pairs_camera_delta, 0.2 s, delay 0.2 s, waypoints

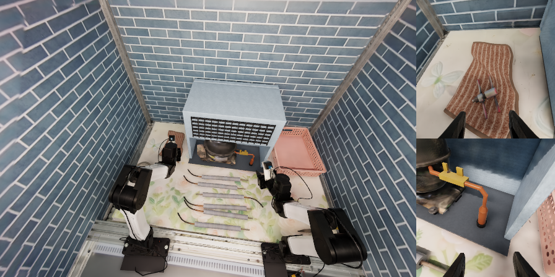R 292 177 898, -15 -45 88, 97 -25 4, 51. L -213 65 993, -14 -34 93, 99 4 16, 46. Camera 906, 0 -64 -77

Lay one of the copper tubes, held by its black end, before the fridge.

R: position x=-12 y=+1 z=-5 rotation rx=-4.7 ry=-1.1 rz=-7.5 grip=+1 | L: position x=+5 y=+27 z=-20 rotation rx=-8.1 ry=+2.8 rz=+15.7 grip=-1
